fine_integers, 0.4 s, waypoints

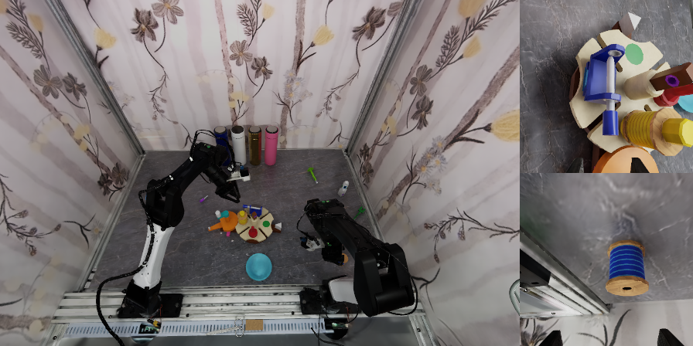R 134 -351 91, -21 -48 -85, 95 -32 -5, 61. L 359 22 120, -37 -59 -72, -90 4 43, 31. Camera -141 -59 877, 64 -1 -77, -2 -100 0
13359,-35149,9146,22422,16433,-6846,6123,35932,2235,12010,17735,-15835,1623,3126

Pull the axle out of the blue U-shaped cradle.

14836,-35047,9038,22395,16163,-6085,6054,35756,2186,12103,17709,-15769,1543,3204
